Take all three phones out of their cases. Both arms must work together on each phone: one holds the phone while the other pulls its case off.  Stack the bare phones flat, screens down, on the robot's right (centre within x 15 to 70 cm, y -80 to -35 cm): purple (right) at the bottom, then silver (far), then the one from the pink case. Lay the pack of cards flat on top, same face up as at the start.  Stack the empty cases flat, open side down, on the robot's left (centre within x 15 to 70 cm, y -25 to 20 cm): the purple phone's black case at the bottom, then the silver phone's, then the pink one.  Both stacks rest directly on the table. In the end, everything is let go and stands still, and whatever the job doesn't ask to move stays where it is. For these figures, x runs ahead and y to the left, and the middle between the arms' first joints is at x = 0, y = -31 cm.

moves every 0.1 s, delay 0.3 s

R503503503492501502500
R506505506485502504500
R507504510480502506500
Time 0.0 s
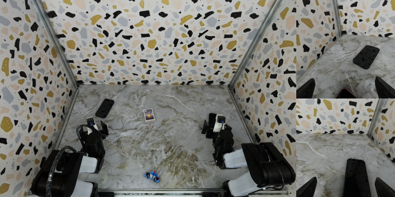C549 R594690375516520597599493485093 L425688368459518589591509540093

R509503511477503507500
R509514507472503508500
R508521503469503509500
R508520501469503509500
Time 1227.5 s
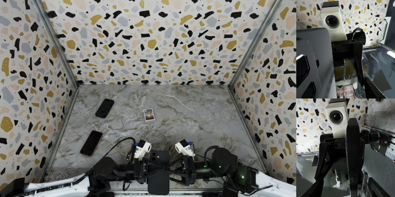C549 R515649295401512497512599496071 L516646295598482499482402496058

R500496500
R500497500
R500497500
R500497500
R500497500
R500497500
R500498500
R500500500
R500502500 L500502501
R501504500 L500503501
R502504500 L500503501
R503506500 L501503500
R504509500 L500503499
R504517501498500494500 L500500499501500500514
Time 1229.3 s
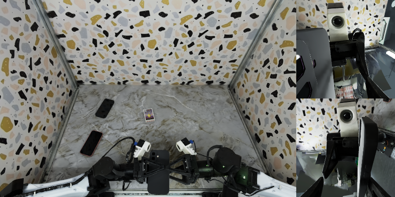C549 R516645295400507497507600498071 L516645296598481500481402496066

R509529501496500489500 L498493499502500497500
R508534501495500487500 L497488499503500495500
R507539501493500485500 L497484498503500493500
R506544502492500483500 L497484498503500493500
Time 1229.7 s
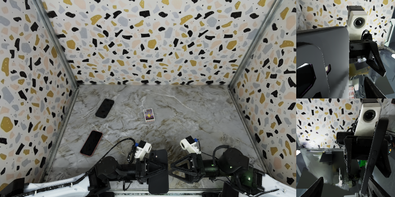C549 R519639295400499498499600502071 L517650296599488500488401498058

R505548503491500481500 L497484499503500493500
R505550503491500480500 L497486498502500494500
R503550502490500480500 L498489499502500495500
R500551502490500480500 L499493499501500497500
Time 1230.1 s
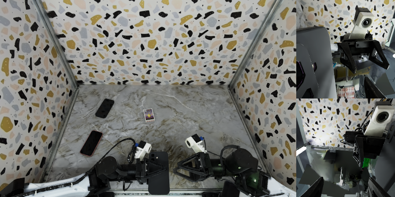C549 R523635295400493498493600506071 L517650296599488500488401498058

R498551502489500480500 L500498500
R497551503490500480500
R497550504490501481500 L501503500
R497549504490501481500 L501503500
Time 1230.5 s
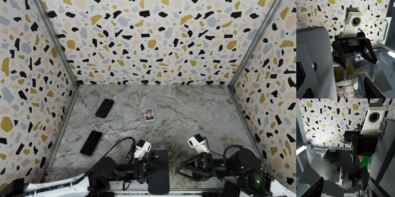C549 R525635294400493497493600506071 L516647296598482500482402496058

R497547504490501482500 L501503500
R497545503490501483500 L501503500
R498540503491501485500 L501503500
R499534502492501487500 L501503501
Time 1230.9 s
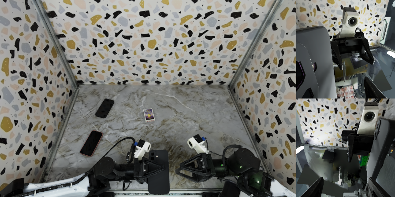C549 R525637294400496497496600506071 L516646296598482500482402495058

R500526501494500490500 L501503501
R500518500495500493500 L500503501
R500511500497500496500 L500502501
R501506500
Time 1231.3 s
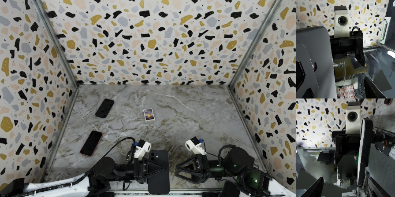C549 R524644295400505497505600501071 L516646295598482499482402496058

hold
hold
R500497500
R500497500
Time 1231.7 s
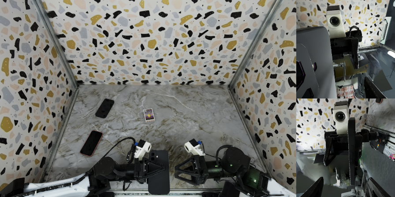C549 R524648295401510497511599497071 L516647295598482499482402496058

R500497500
R500497500
R500497500
R500497500
R500497500
R500498500
R500498500 L500500500500500500495
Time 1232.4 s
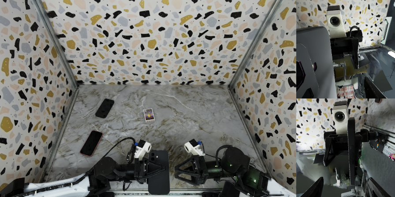C549 R524648295401511497511599497071 L516647295599483499483402496058

R500498500 L500500500500500500495
R500498500 L500499500500500500495
L500499500500500500495
L500499500500500500495
L500499500500500500495
L500499500500500500495
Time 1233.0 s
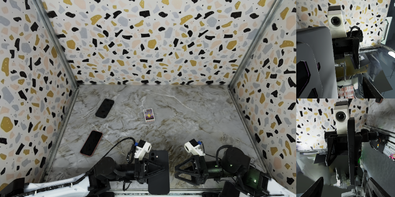C549 R524648295401510497510599497071 L516647296599483499483402496052

L500498500500500499495
L499498500500500499495
L499498499500500499495
L499498499500500499495
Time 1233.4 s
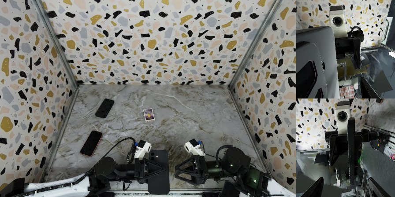C549 R524647295401510497510599497071 L516648296599484500484401496045

L499498500500500499495
L500498501500500499495
L500499500500500499495
L500499499500500500495
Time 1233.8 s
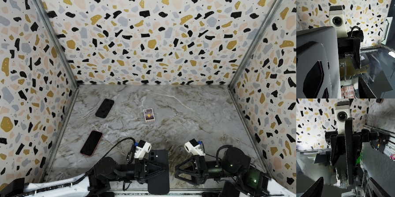C549 R524647295401510497510599497071 L516647295599483500483401496039

L500499500500500500495
L500499500501500499495
L500499500501500500495
L500499499501500500495
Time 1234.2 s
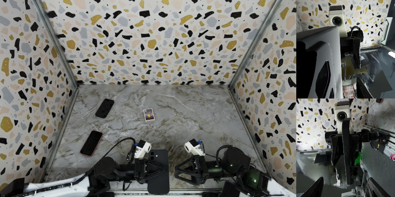C549 R524648295401510497510599497071 L516647295599483500483401496032

L500499500500500500495
L500499500500500500495
L500499501500500500495
L500499500500500500495
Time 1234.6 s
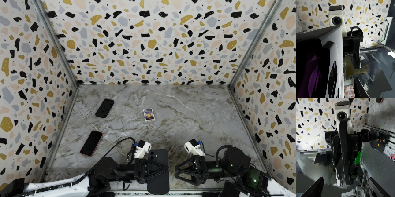C549 R524648295401510497510599497071 L516647295599483499483401496026

L500499500500500500495
L500499500500500500495
L500499500500500500495
L500499500500500500495
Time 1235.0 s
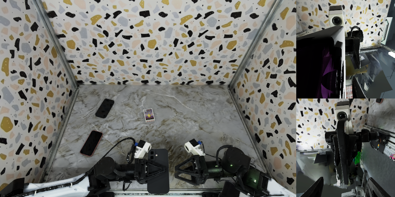C549 R524648295401510497510599497071 L516647295599483499483401496019

L500499500500500500495
L500499500500500500495
L500499500500500500495
L500500500500500500495
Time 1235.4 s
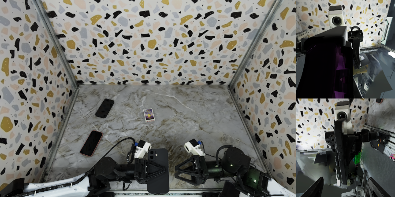C549 R524648295401510497510599497071 L516647295599483499483401496013

L500500500500500500495
L500500500500500500495
L500500500500500500508
hold
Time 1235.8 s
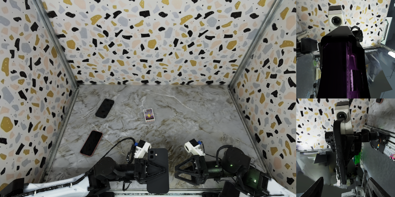C549 R524648295401510497510599497071 L516647295599483499483402496009

hold
hold
hold
hold
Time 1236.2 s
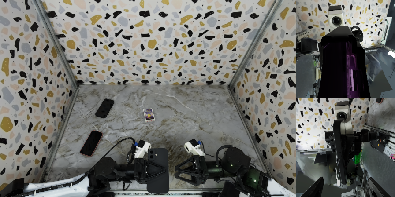C549 R524648295401510497510599497071 L516647295599483499483402496009

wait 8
L500500500500500500490
hold
hold
hold
hold
hold
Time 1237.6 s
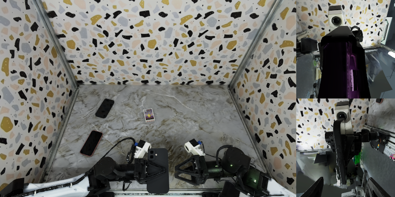C549 R524648295401510497510599497071 L516647295599483499483402496009

hold
hold
hold
L500500500500500500509
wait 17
L500500500500500500490
hold
hold
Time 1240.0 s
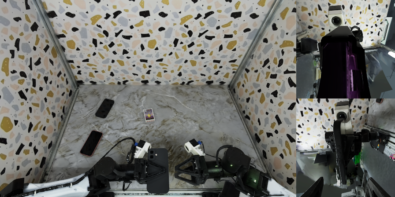C549 R524648295401510497510599497071 L516647295599483499483402496009

hold
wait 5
R505499500500500500522
R509499500500500500522
R511499500500500499512
